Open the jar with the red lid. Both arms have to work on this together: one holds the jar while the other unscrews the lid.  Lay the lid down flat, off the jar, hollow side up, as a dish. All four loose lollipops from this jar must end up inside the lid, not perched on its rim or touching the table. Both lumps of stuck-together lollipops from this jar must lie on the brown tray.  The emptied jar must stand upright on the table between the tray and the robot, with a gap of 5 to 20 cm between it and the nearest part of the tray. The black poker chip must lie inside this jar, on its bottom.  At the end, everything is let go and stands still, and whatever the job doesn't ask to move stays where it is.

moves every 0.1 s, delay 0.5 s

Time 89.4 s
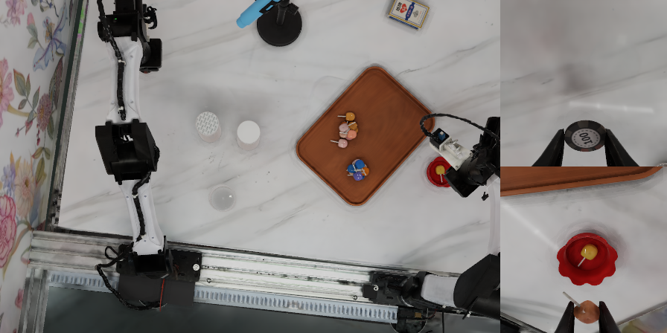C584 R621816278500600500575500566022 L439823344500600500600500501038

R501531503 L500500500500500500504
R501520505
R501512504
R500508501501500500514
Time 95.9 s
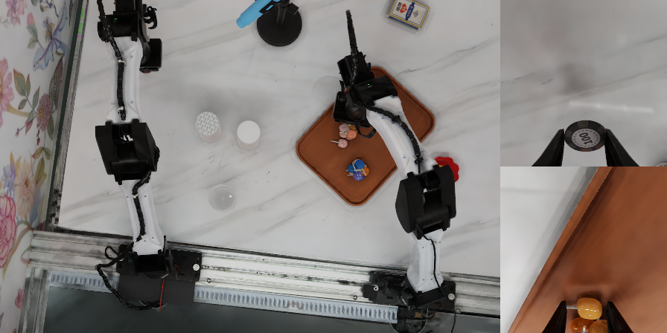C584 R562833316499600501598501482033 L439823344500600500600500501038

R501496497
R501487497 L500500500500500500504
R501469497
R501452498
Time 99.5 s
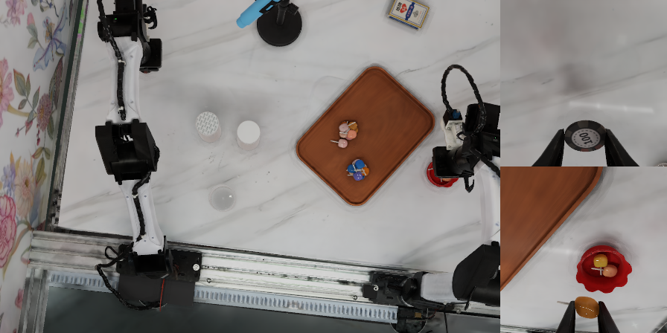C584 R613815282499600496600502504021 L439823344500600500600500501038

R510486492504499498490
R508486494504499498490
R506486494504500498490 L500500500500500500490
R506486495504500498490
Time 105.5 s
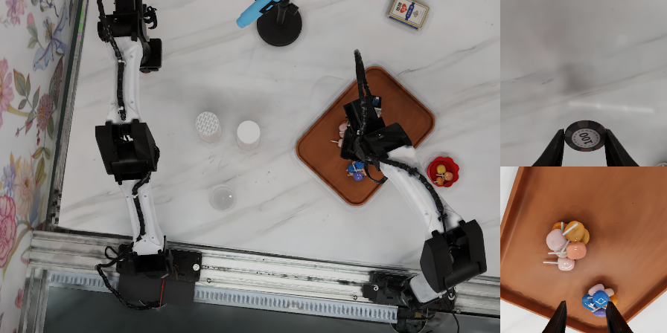C584 R563820294501600509598501481037 L439823344500600500600500501039

R499514506503501499500
R501516503 L500500500500500500490
R501513503 L500500500500500500504
R500510504
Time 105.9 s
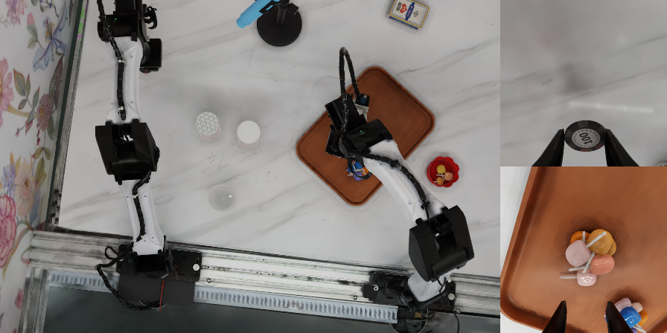C584 R558825297502599510597501475037 L439823344500600500600500501038

R500509505
R501509503 L500500500500500500490
R501510503
R501507502 L500500500500500500504
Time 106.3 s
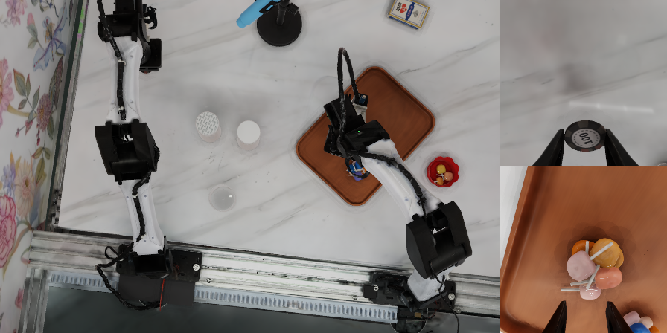C584 R558829298502599511597501474037 L439823344500600500600500501038

R501505502
R502502502
R502501501
R502501501 L500500500500500500490
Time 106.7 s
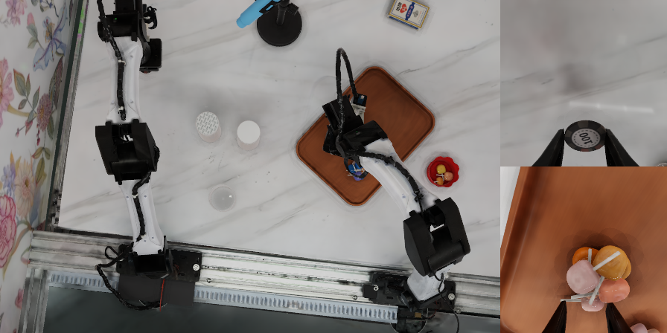C584 R557832299501599512596502474037 L439823344500600500600500501038

R502501501
R502501500 L500500500500500500504
hold
hold
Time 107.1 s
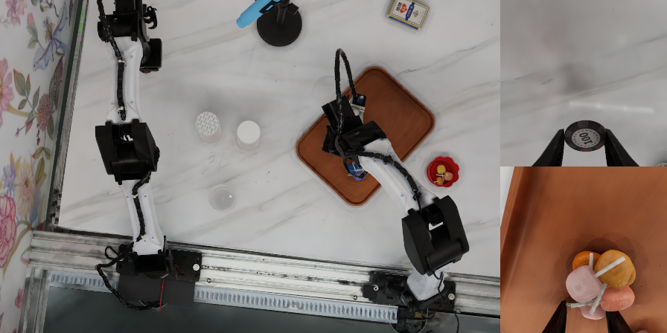C584 R557833299501599513596502474037 L439823344500600500600500501038

hold
R501501500500499499474
R501501500500500499474
R500502499499500500484 L500500500500500500490
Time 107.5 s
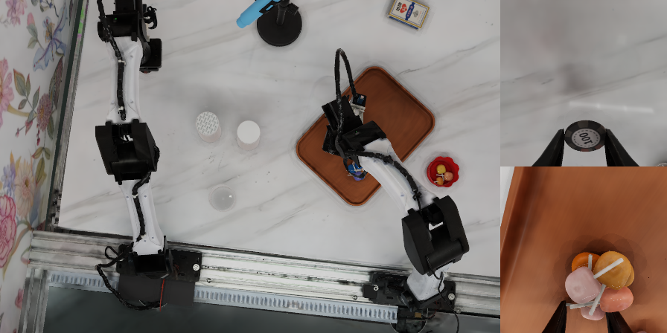C584 R557833299502599513596502474037 L439823344500600500600500501038

R498505498498499501492 L500500500500500500504
R499505498498499501492
R499505498499499501492
R499496498 L500500500500500500490
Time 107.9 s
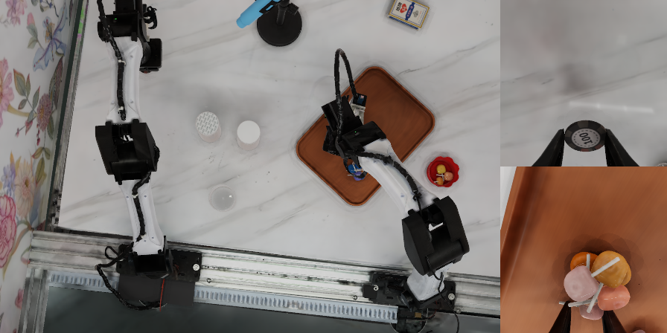C584 R558832299503599514596500474025 L439823344500600500600500501038

R499486498
R499471497 L500501500500500500504
R499456498
R503449499501501502490
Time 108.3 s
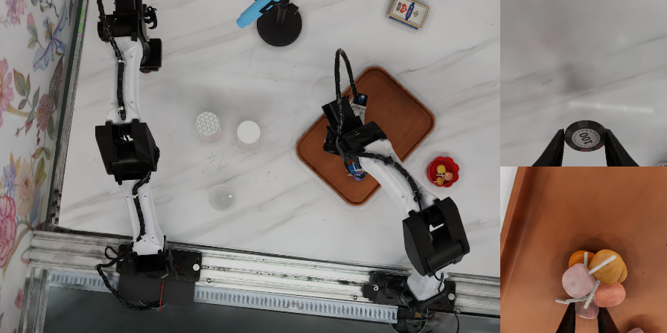C584 R558832299504599514596500474020 L439823344500600500600500501039

R508447499503501503490
R521456495504503504490
R531465492506504505490 L500500500500500500490
R541475490506506506490 L500500500500500500504
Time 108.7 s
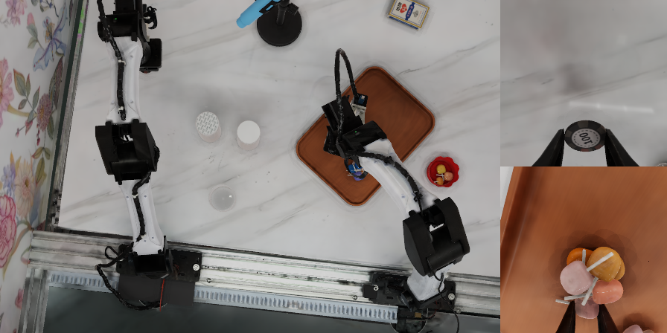C584 R559831299505599512596499474020 L439823344500600500600500501038

R543482489506506507490
R538483494507506507490
R536483496507506507490 L500500500500500500490
R535483495506507507490
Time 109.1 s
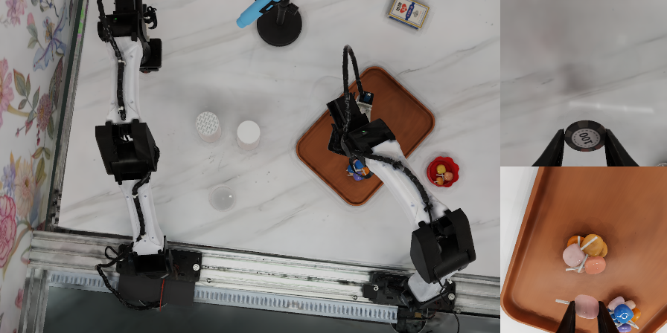C584 R561822298504599513596500472020 L439823344500600500600500501038

R537484493505507506490 L500500500500500500504
R537485490502509506490
R537486488500509505490
R536486486498510504490
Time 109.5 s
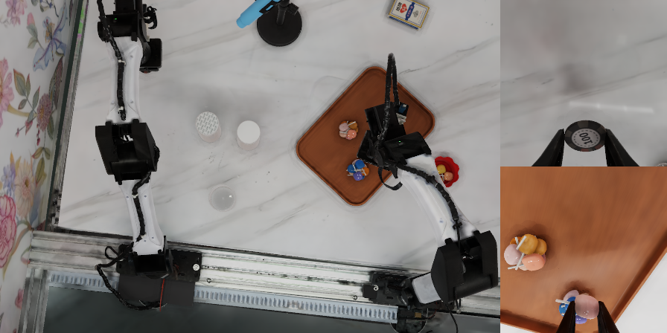C584 R577820292503599513593502463020 L439823344500600500600500501038

R536487483497510504490
R534488481496510504490 L500500500500500500490
R530488481496509503490 L500500500500500500504
R518488486498505503490
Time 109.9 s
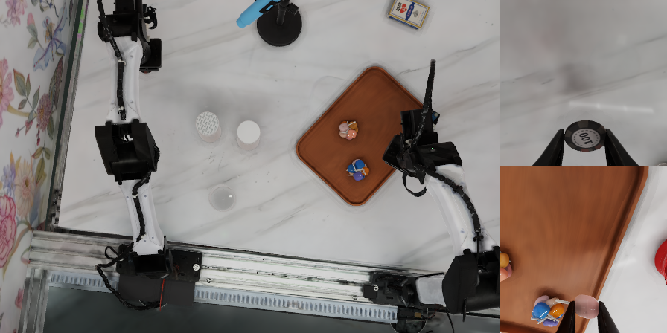C584 R590819289502599513587505452020 L439823344500600500600500501038

R513488488498504503490
R512488490499503503490 L500500500500500500490
R514488491499504503490
R512487493500503502490 L500500500500500500504
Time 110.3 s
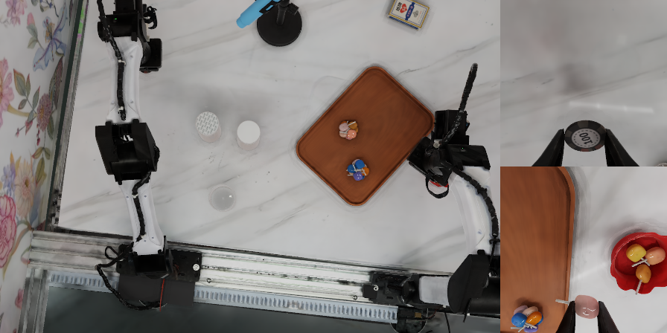C584 R604819285502600507579503439020 L439823344500600500600500501038

R509487495501502502490
R504487498
R505487499502501502490
R506487499502502502490 L500500500500500500490
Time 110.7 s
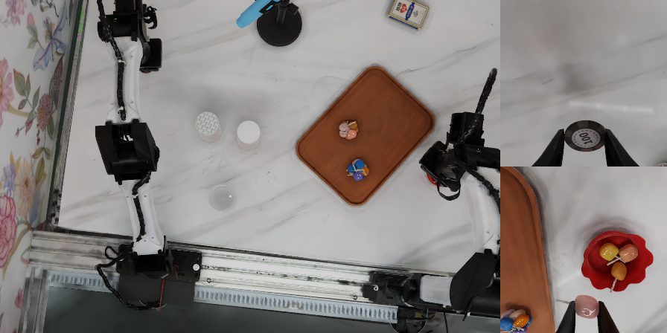C584 R610819282502600502575500434020 L439823344500600500600500501038

R507487498501502502490 L500500500500500500504
R508487499501502502490
R505487500
R503488502 L500500500500500500490
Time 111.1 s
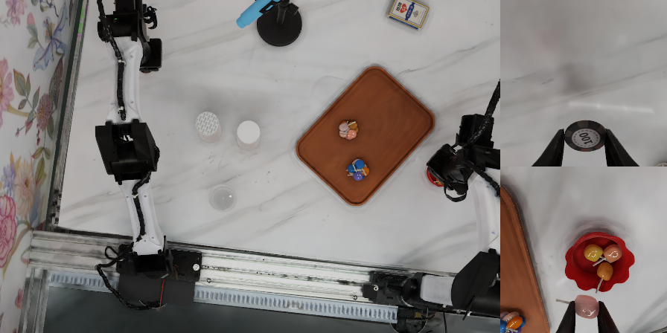C584 R613819280501600500573499432020 L439823344500600500600500501038

R501489502
R500489503 L500500500500500500504
R500489503
R500489503503500501490
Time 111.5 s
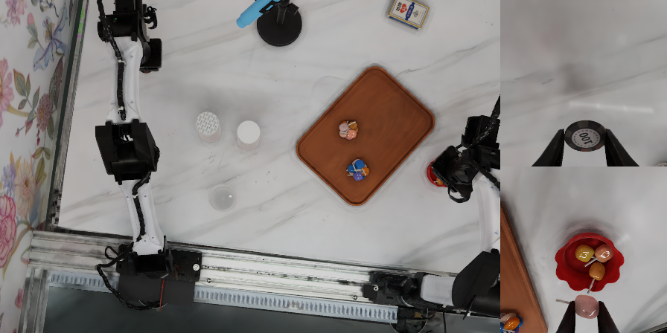C584 R615819278501600498571498430020 L439823344500600500600500501039

R500490503 L500500500500500500490
R500492502 L500500500500500500504
R499493501
R500494501
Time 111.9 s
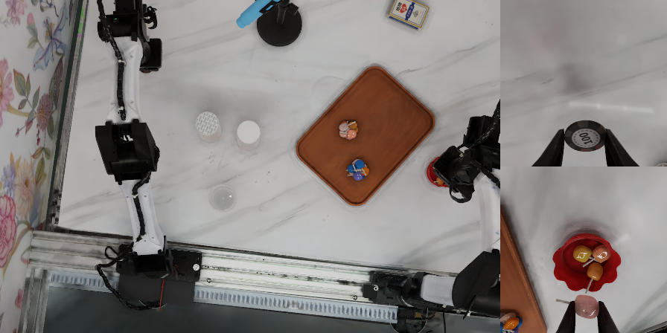C584 R615819278501600498571498430020 L439823344500600500600500501038

R500496501 L500500500500500500490
hold
L500500500500500500504
hold
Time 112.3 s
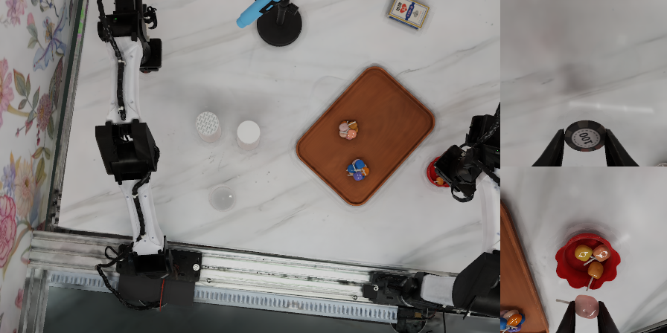C584 R615817279500600499571499430020 L439823344500600500600500501038

hold
R504505502
R508511503 L500500500500500500490
R512518505
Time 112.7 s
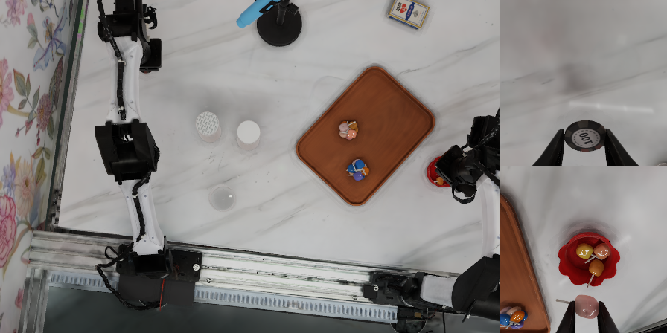C584 R615816279500600501571501430020 L439823344500600500600500501038

R514526505 L500500500500500500504
R510533503
R505536501497499501490
R501532500
R500528500
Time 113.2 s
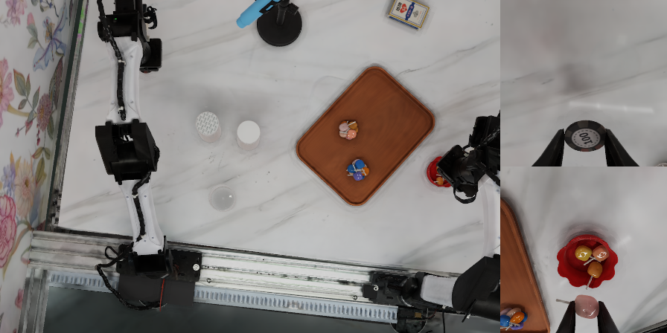C584 R617816279500600502571501429020 L439823344500600500600500501038

R499521499
R499516498 L500500500500500500490
R499513497498500501514
R498513496498500501508 L500500500500500500504
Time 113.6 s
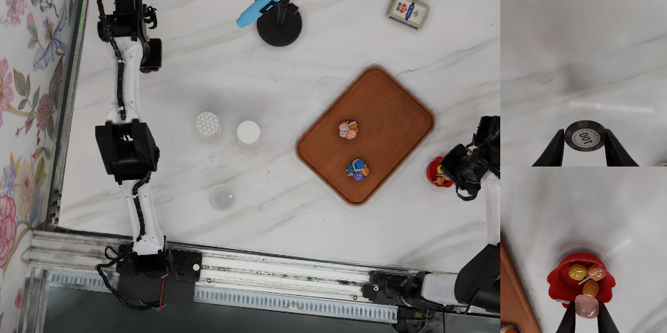C584 R620823281500600502570501429020 L439823344500600500600500501038

R498513495497500501505
R498511495
R499506498 L500500500500500500490
L500500500500500500504
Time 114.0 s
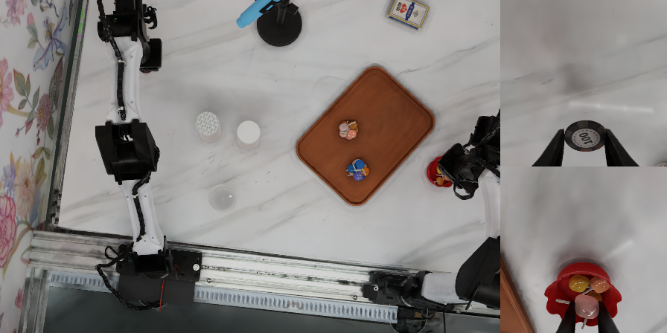C584 R620826282500600503571502429021 L439823344500600500600500501038

hold
R500492499
R499483499 L500500500500500500490
R498473498
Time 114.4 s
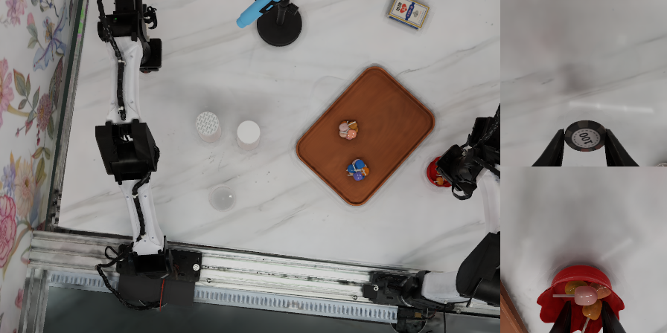C584 R620829280499600501571501429028 L439823344500600500600500501038

R497463499 L500500500500500500504
R495462500502500499527
R493465498502500499527
R494476496501500500514
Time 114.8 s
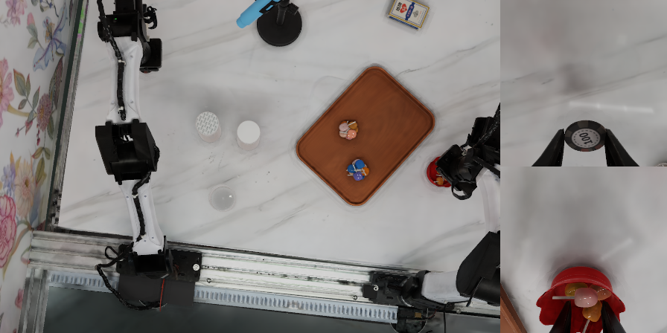C584 R620829280499600500571501429028 L439823344500600500600500501038

R495484497
R497488499 L500500500500500500490
R498488501 L500500500500500500504
R498488502
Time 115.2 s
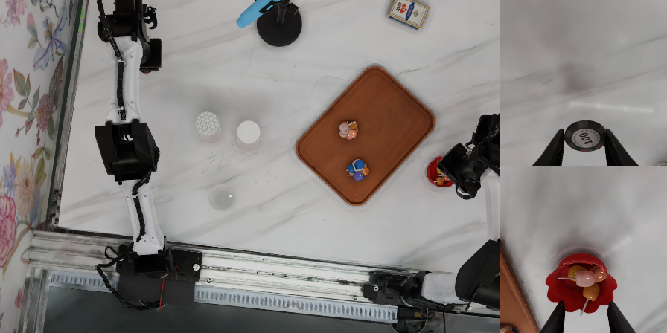C584 R620822280499600500571501429047 L439823344500600500600500501038

R498489503
R499492503 L500500500500500500490
R499497501
L500500500500500500504
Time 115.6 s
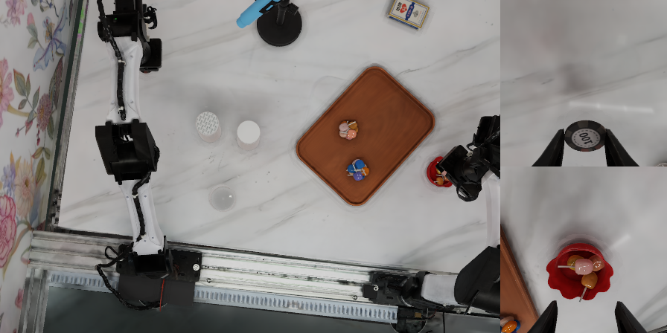C584 R619820279499600499571500429054 L439823344500600500600500501038

hold
hold
hold
R500501500499477499500
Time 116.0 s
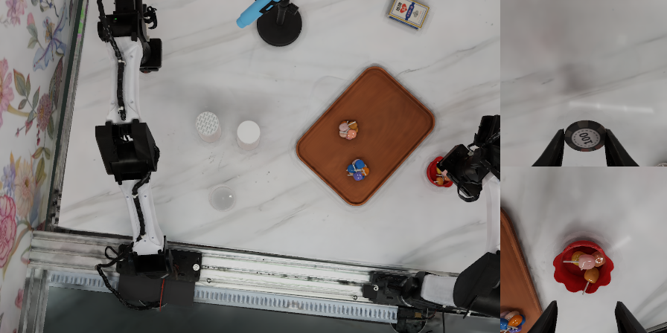C584 R618817279499600501571501429054 L439823344500600500600500501038

R500501500499455499500
R500501500499436498500 L500500500500500500490
R501501500499426498500
R501501500499421498500 L500500500500500500504
R502501500500418498500
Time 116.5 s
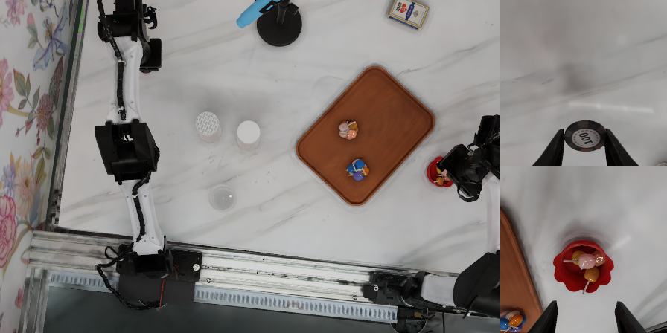C584 R618817279499600501572501430054 L439823344500600500600500501038

R502501500499417498500
R502501500499417498500 L500500500500500500490
R502501500499417498500 L500500500500500500504
R502501500500417498500
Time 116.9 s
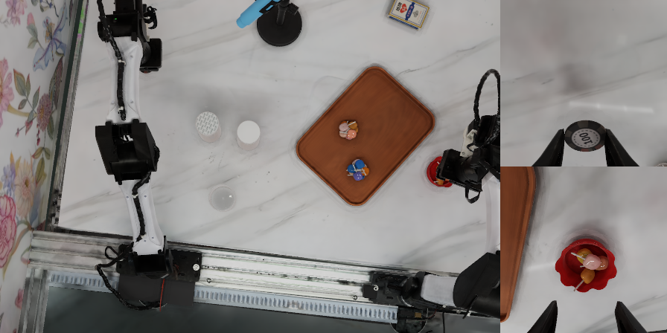C584 R618817279499600500597501477054 L439823344500600500600500501038

R498506500500439498500
R494511501500461499500 L500500500500500500490
R491516500500479499500
R490520498499489500500 L500500500500500500504
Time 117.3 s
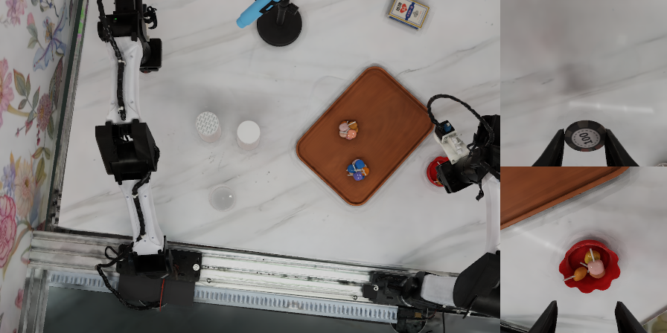C584 R618817279500600500586500552054 L439823344500600500600500501038

R493517498499494500500
R496516499499497500500
R498516499 L500500500500500500490
R498518497 L500500500500500500504
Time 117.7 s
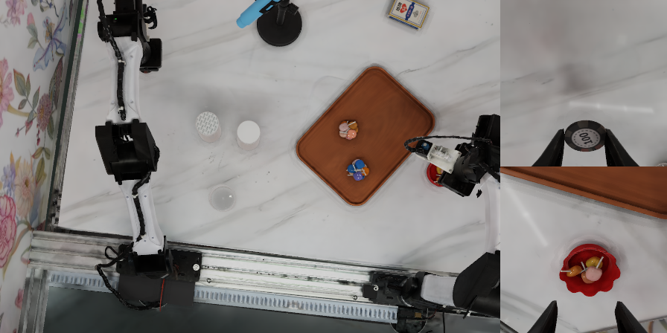C584 R618817280501600501545498589054 L439823344500600500600500501038

R498517496
R498518496497499500500
R498519496497499500500 L500500500500500500490
R499520495496499501500
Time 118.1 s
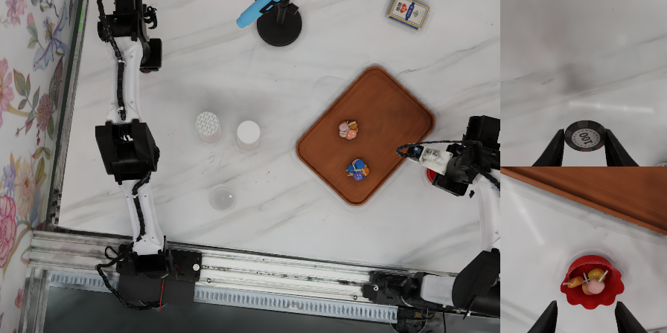C584 R615820281501600502540497592054 L439823344500600500600500501038

R500518495496499501500 L500500500500500500504
R500514495497499501500
R500512494497500501500
R500511494497500501500
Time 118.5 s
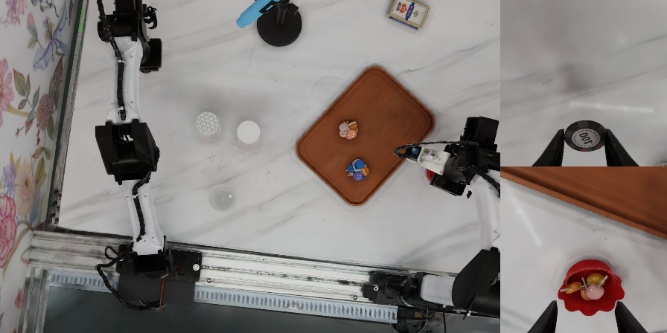C584 R615822281501600504539496592054 L439823344500600500600500501038

R500511494497500501500
R499511494497500501500
R499509494497500501500
R500506497
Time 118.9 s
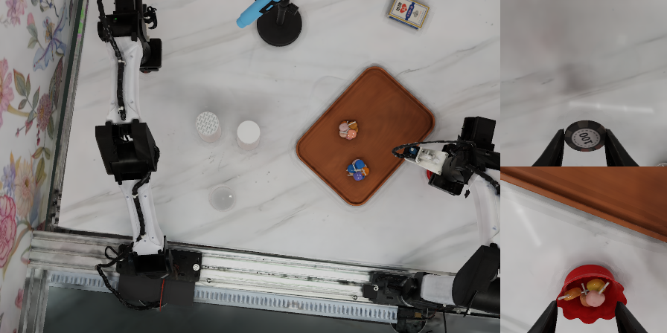C584 R615824281501600503539496592054 L439823344500600500600500501038

R500503499
hold
hold
L500500500500500500490
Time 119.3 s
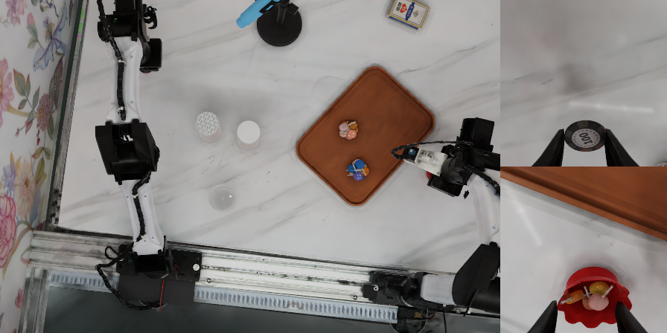C584 R615826280501600502539498592054 L439823344500600500600500501038

R500500499499499500485 L500501500500500500504
R500500499499499500485
R500500499499500500491
L500500500500500500490
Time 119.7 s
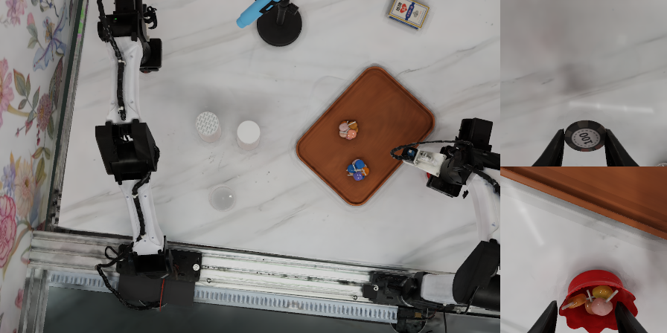C584 R615827280501600501539499592054 L439823344500600500600500501038

hold
L500500499500500500504
R500499500500500500487
R500499500500500500487
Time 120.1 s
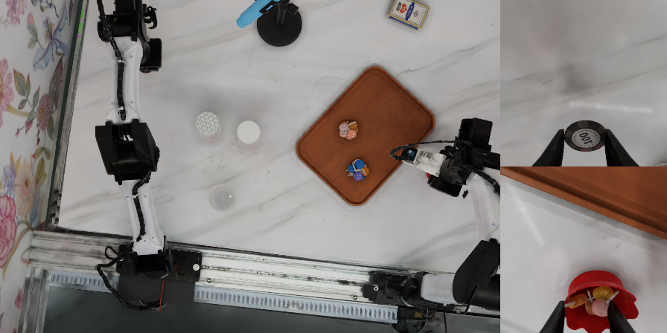C584 R615827280501600501538499592040 L439823344500600500600500501039

R500499501500500500493
L500500499500500500490
L500499500500500500504
hold
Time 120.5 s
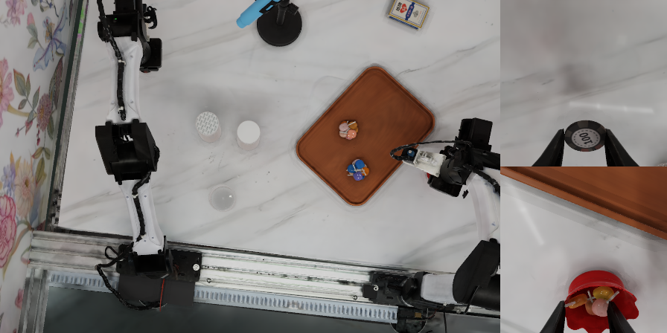C584 R615827280501600500538499592037 L439823344500600501600500501038

R500499501501500500488
R500499501501500500488 L500498500500500500490
R501499502501500500493
R501499502 L500498500500500500504
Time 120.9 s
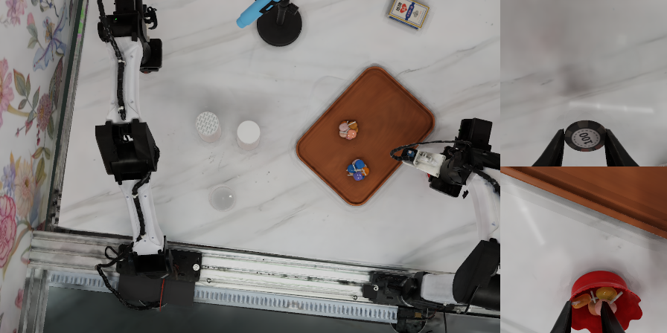C584 R614827279501600500538500592027 L439824344500600500600500501038

R500499502
R500499502
R500499502501500500493
R500499502501500500493 L500498501
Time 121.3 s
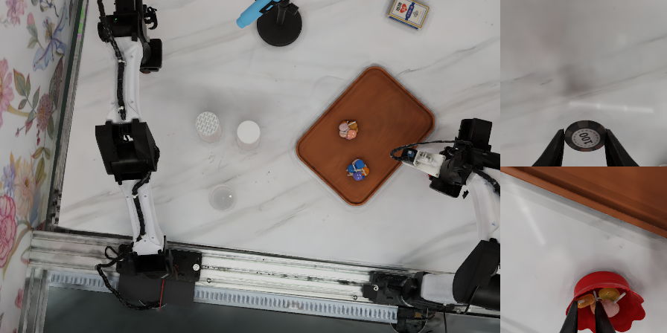C584 R614827279501600500538500592016 L439824344500600500600500501038

R500499502 L500498501501500500490
R500499502 L500499501501500500504
hold
hold
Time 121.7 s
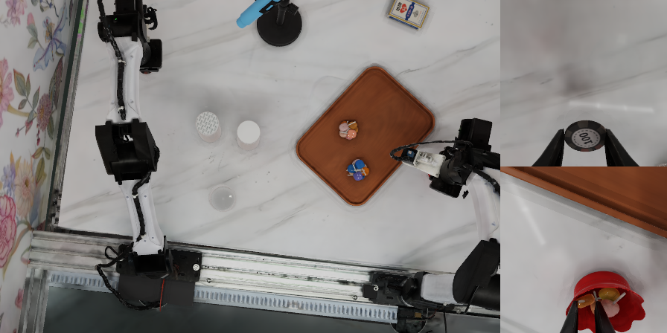C584 R614827279501600500538500592014 L439824344500600500600500501038

L500500501500500500490
hold
L500500501500500500504
hold
